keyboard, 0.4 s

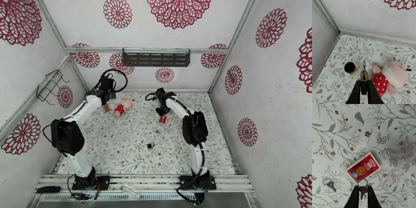R 54 769 562, -6 96 26, 78 -12 61, 13. L -328 642 634, -29 64 71, 95 10 29, 11. Camera 878, 1 76 65, 100 -1 0

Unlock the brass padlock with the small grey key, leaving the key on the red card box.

R> d11 f14 w26 k3 e12 x13 L> a44 r20 s2 i8 q10 j2 x11
